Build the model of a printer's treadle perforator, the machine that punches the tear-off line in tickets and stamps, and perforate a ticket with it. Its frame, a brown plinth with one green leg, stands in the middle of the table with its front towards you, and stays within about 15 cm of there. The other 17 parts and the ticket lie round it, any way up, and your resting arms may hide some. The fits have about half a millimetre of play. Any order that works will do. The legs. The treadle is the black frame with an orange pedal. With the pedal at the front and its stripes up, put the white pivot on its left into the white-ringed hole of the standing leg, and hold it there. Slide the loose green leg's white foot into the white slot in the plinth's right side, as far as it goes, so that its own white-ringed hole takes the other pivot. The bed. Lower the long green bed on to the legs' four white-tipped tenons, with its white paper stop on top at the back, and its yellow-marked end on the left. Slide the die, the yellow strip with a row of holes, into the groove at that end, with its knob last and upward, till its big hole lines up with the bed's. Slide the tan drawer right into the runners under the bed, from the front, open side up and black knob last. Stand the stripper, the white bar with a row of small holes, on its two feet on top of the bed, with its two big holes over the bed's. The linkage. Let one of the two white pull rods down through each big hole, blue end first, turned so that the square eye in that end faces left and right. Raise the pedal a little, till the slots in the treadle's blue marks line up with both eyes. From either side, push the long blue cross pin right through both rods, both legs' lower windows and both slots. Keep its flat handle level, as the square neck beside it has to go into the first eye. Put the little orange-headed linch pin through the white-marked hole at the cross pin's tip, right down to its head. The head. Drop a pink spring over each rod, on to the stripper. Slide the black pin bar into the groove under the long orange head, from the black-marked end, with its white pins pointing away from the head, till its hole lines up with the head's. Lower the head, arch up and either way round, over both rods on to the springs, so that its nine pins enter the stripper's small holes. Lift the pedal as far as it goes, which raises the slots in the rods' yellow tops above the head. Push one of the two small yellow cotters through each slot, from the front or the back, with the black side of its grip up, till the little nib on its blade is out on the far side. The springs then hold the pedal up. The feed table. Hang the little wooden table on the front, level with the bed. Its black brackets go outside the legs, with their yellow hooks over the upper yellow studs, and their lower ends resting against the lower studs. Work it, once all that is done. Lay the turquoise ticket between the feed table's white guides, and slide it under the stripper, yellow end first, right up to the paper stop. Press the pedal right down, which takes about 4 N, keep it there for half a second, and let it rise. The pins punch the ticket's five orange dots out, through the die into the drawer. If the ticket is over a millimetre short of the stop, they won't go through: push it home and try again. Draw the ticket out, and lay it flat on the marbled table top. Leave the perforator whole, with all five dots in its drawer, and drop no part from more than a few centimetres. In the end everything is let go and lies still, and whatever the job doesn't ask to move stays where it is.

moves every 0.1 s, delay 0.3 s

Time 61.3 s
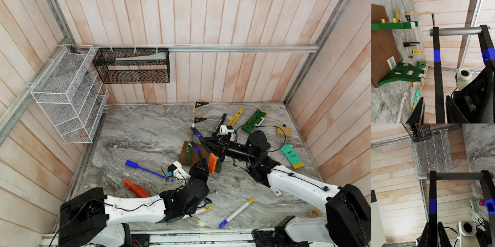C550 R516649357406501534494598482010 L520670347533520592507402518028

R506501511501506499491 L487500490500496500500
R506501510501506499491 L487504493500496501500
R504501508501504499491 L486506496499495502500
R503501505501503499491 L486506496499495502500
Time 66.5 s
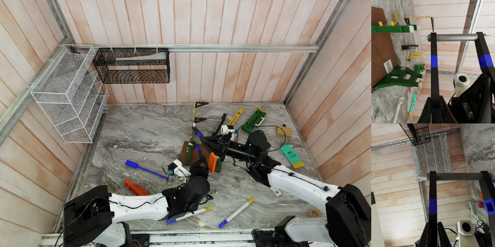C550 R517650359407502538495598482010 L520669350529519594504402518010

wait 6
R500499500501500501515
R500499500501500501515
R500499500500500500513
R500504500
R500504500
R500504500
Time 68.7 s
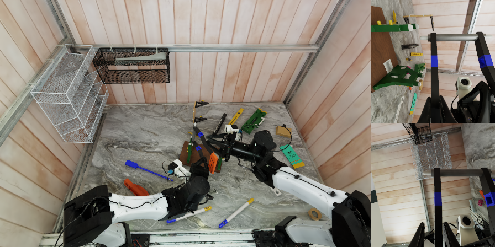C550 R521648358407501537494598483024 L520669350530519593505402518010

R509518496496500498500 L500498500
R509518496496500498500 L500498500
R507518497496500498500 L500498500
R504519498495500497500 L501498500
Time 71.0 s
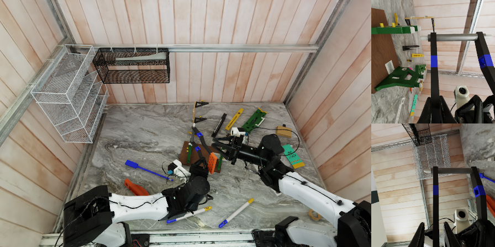C550 R527650355407501538494598482024 L520670350529519594505402518010

L446483512508489537491
L434476512508486537491
L425472508507484536491
L422472504505483536491
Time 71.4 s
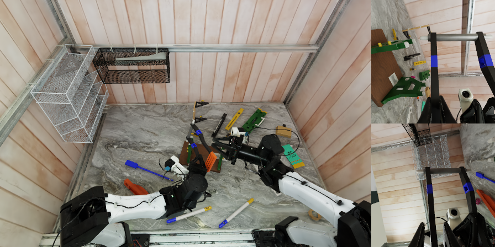C550 R527650356408501538494598482024 L514667352523518596523404512010

L422476498503482539491
L423479495500482541491
L424482490497482543491
L426483488495482544491
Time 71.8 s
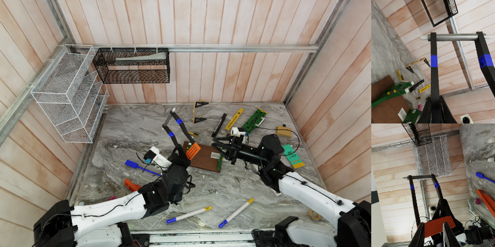C550 R527650356408501538494598482024 L492653356503510599544411508010

L442489490492488543491
L459496495489493542491
L495512510485504538491
L524522523483512533491
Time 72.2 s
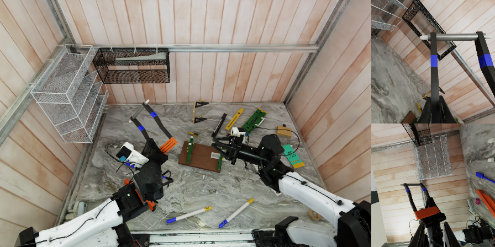C550 R527650356408501538494598482024 L467641353480502598565426515010

L550534533481519530491
L563540537480522527491
R501514499494500497500 L567546534481524524491
R501528499487500493500 L567546529483524520491
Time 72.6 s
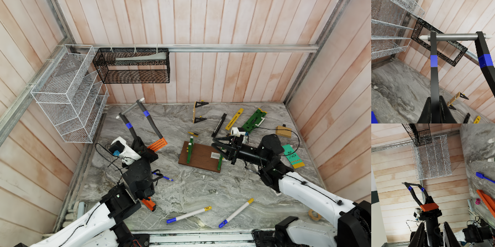C550 R527649356408501538494598483024 L462641355475504597583450524010

R505542506483501485500 L564546523485523516491
R508552513481502478500 L564545521486522512491
R517555524479505470500 L562547517487521509491
R523552531479506465500 L562549513487521506491
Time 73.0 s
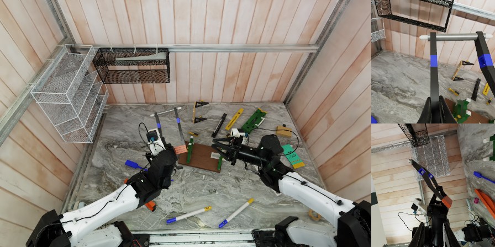C550 R527653355408505538497598478024 L481659366492522597597480513010

R530546535478507461500 L557551509488519505491
R535545535476507458500 L553552507489517504491
R537542526475503456500 L545545504491514502491
R539539517474500455500 L539538501492512500491
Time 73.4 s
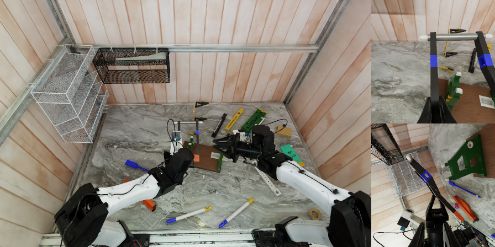C550 R531666366416536541519590460024 L497679370505539592600496497010

R539536502473495456500 L538535498491513498491
R539534491473491456500 L545538495490516497491
R539531480473486458500 L544535491489517496491
R500500500500500500500 L500500500500500500491
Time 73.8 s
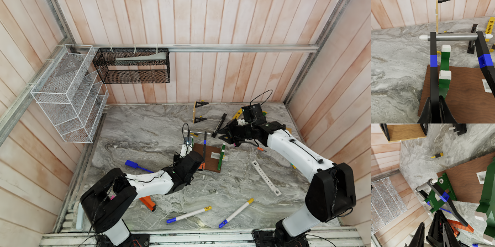C550 R538674382439571536547568444024 L504694373506548588600505491010

R500500500500500500500 L500500500
R497493498502501504500 L500502498
R496482506 L502502498
R499491500 L502502498
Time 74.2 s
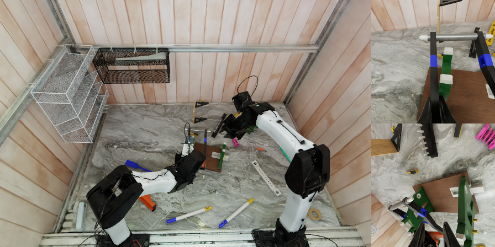C550 R544682385459588523565546440024 L505694375504546589600505494010

R501498495 L502502498
R501498495497500499500 L502502498
R512498491497500499500 L500490498
R524499488 L498479499499501500491
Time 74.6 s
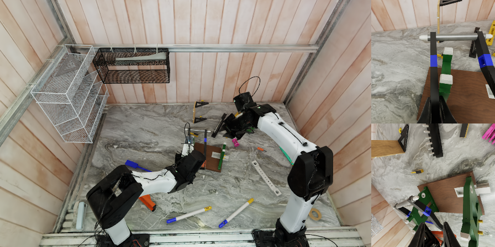C550 R543679387457586527563550441024 L505694375504546589600505494010

R532501483 L497467499
R537499479 L498457500
R533494477 L501453500501500498491
R527492477500497502500 L502456499500501499491
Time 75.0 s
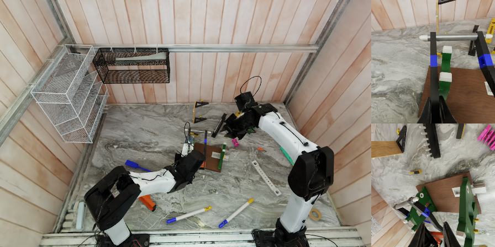C550 R546679387458587526564548440024 L505693374505548588599506492010

R516494481500497502500 L512469496497505499491
R506497485499497502500 L521482493493509500491
R499498488499497501500 L528493491491512499491
R498498489499498502500 L533497489490515499491
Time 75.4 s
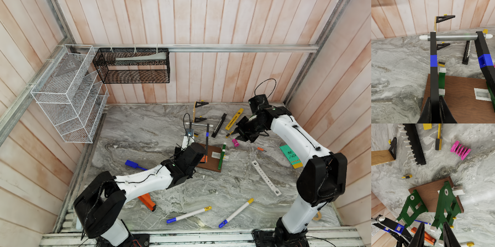C550 R557679383459587526563548439024 L506680374507547588599503490010

R498498489 L526511491492512499491
R498498489 L519524494494508500491
R499497492 L511533497496504501491
R499497495 L506535499498502501491
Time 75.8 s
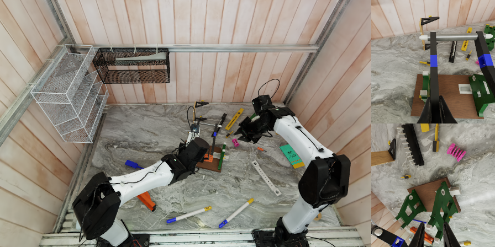C550 R559679382459587526563548439024 L513676372519552583598500479010

R499499497 L504530500
L505517502
L506510504502499497491
L506507504503499497491
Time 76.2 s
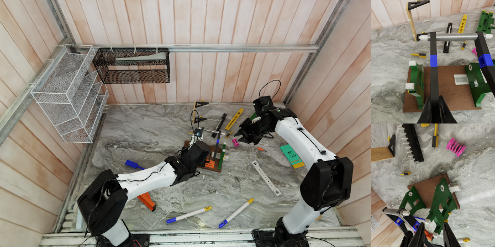C550 R559678380457587525563549440024 L516685370521558578596500473010

L505510503502499498491
L503513502
L503513502
L503513502
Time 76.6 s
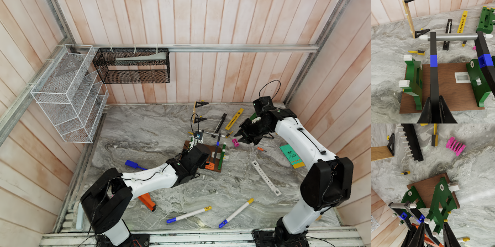C550 R559678380457587525563549440024 L516688370522558579596500473010

L503511502
L503509502
L502506502
L502503502502499498491
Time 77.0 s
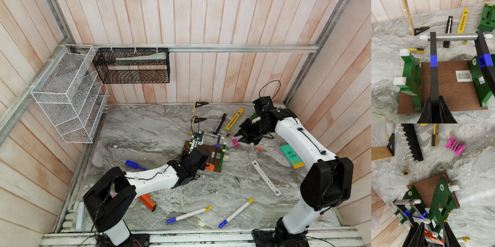C550 R559678380457587525563549440024 L516691370522558578596500473010

L502503502
L502504502
L502503501
L502503501
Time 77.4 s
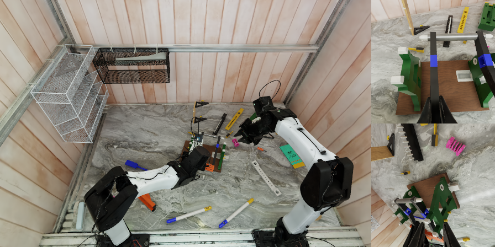C550 R559678380457587525563549440024 L516692370522558579596500473010

L501502501
hold
hold
hold
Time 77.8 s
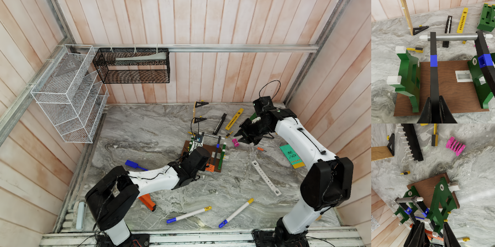C550 R559678380457587525563549440024 L517693370523557579596499473010

L498500500
L498500500
hold
hold
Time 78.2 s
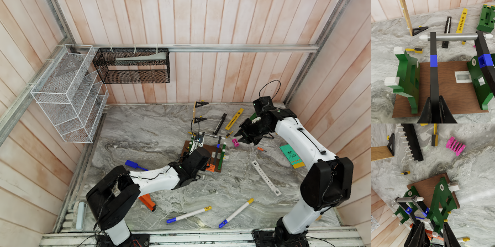C550 R559678380457587525563549440024 L517693370523556579596499473010

hold
hold
R508504465483492490500 L498504501
R516508431467483480500 L497508503500499500491
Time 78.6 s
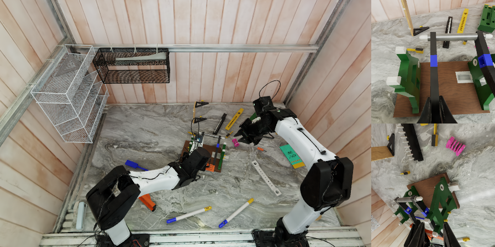C550 R559678380457587525563549440024 L517693371522556580596499473010

R515494444473478470500 L497511504
R513483468484476465500 L498512505501498500491
R489481501498475474500 L499512505
R468485520506474484500 L499511506502498499491
R471508520503479487500 L499513504
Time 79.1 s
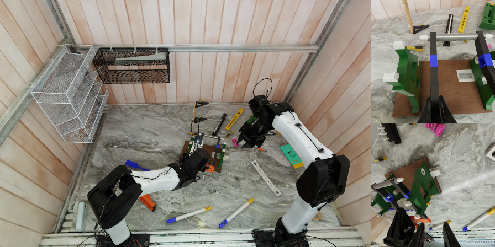C550 R559676369470595504578527443024 L517696370522557579596500473010

R482526515499484486500 L499516501
R498535509496491485500 L499511501
R503532511497494487500 L500505502
R503527511498496490500 L501498504
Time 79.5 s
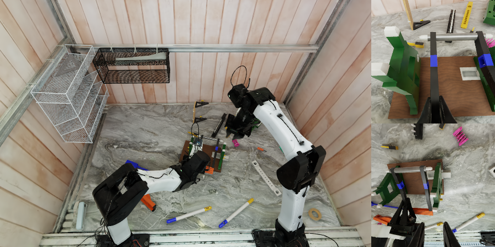C550 R548670374483598505592518466024 L516701371521557580597500474010

R501524512499497492500 L501496504
R500526512499497493500 L500497503
R500528512499498494500 L500498502
R501530511499498494500 L500499502
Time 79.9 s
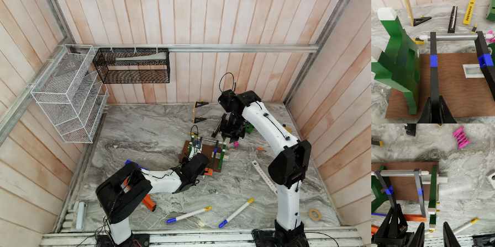C550 R547679376493600500596506471024 L516703371521556580597500475010

R502533509498498494500
R502527507498498494500
R502520505498499495500
R502513503499499496500
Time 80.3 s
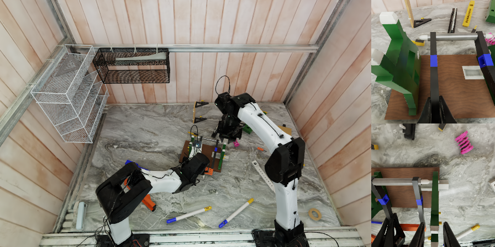C550 R546685378497600500596503473024 L516703371521555581597500475010

R503510502499499497500
R503510501498499497500
R503510500498499497500
R503509500498499497500
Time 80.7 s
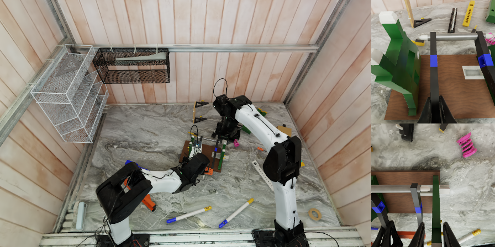C550 R546689379498600500596502473024 L516703371521555581597500475010

R503507500498499498500
R502504500
hold
hold
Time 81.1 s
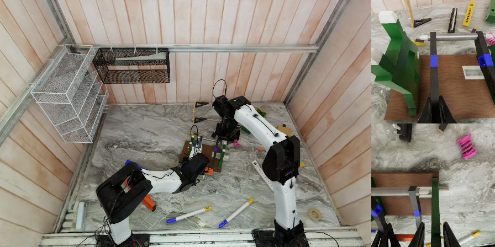C550 R547690380500600499597500474024 L516703371521556581597500475010

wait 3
R500506504502501500500
R500512507504502501500
R500515508504502501500
R499512508504502502500
R497506508505501502500
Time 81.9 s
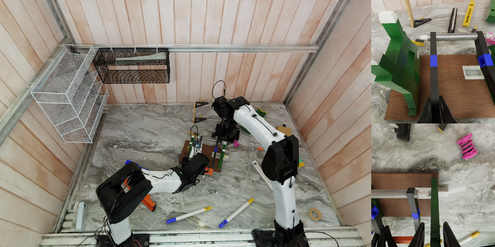C550 R547692380501600498597499475024 L516703371521556581597500475010

R498504506505501502500
R499504503503501501500
R500502501
R500500500502501501500
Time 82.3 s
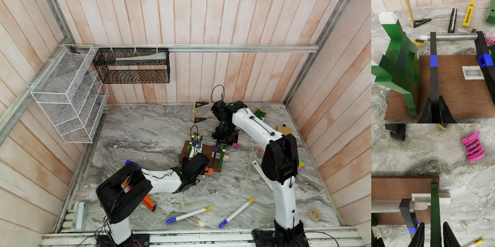C550 R547698380501600498597498475024 L516703371521555581597500475010

R502501498
R501496500502501501490
R500495501502501501490
R500496500502501501493
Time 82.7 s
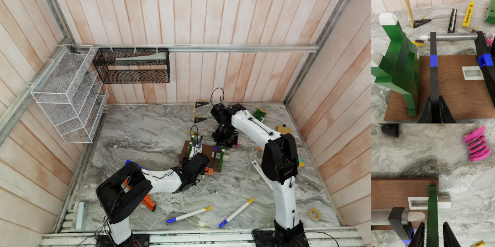C550 R547701379502600497597497475024 L516703371521555581597500475010

hold
hold
hold
R500499500501501501485
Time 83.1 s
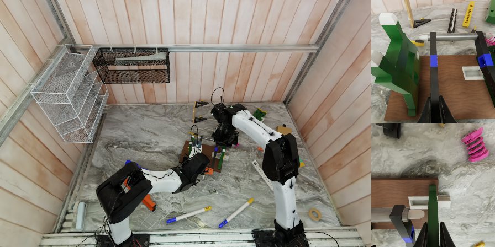C550 R547700380502600498597498475015 L516703371521555581597500475010

R500499500500501501485
R500500499500501500489
R500500499500501500489
R500500499500501500489
hold
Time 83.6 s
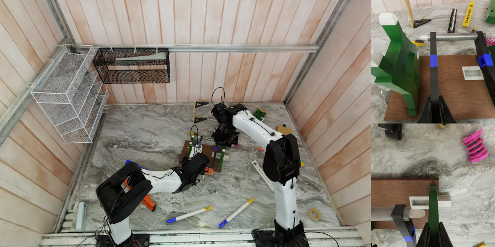C550 R547700380501600499597499475012 L516703371521555581597500475010

hold
hold
hold
hold
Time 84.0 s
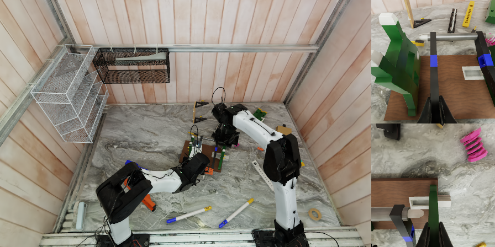C550 R547700380501600499596499473012 L516703371521555581597500475010

hold
L498507496
L498512493
L497514493
L495516491
L495517490
L495515490
L496514491
L496512492
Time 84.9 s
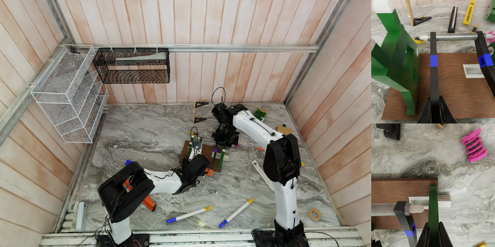C550 R547700380501600500596499473012 L516705370521555581597499476010

L494511494
L491510495
L491509496
L492507496
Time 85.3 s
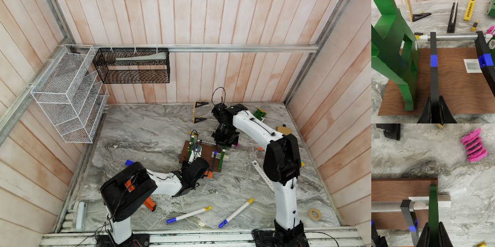C550 R547700380501600500596499473012 L516708369521555581597499475010

L495506496
L495506496
L495506496
L495507495
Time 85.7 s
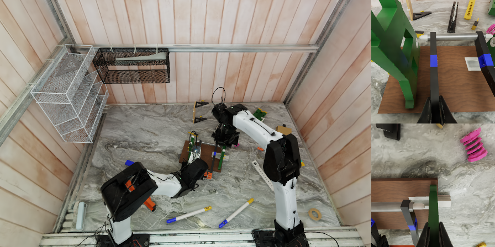C550 R547700380501600500596499473012 L515709368521555581597499475010

L495506496
L497503498
hold
hold
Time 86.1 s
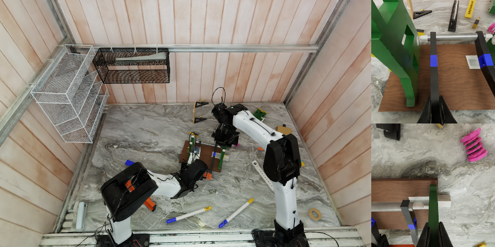C550 R547700380501600500596499473012 L514710368521555581597499475010

hold
hold
hold
hold
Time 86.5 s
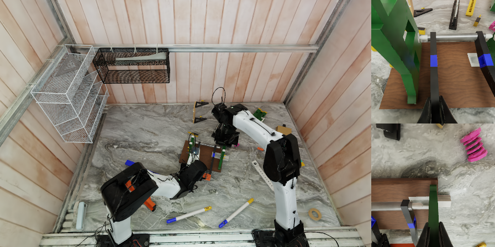C550 R547700380501600500596499473012 L514710367521555581597499475010

hold
L498500500
L497499500
L497499500
L497498501
L495497502
L493497502
L491497502
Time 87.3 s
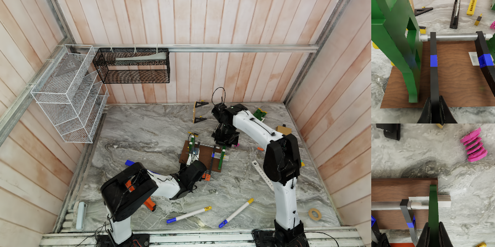C550 R547700380501600500596499473012 L513711367521555581597500475010

L492497502
L492497501
L493497501
L493498501
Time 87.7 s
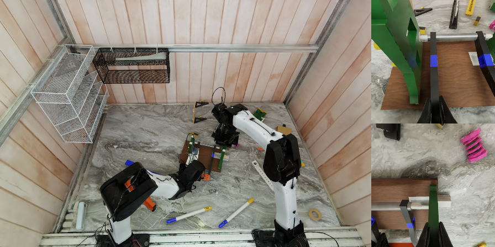C550 R547700380501600500596499473012 L513711368522555580597499474010

L493497501
L493497501
L494498501
L496499501
L498500500
hold
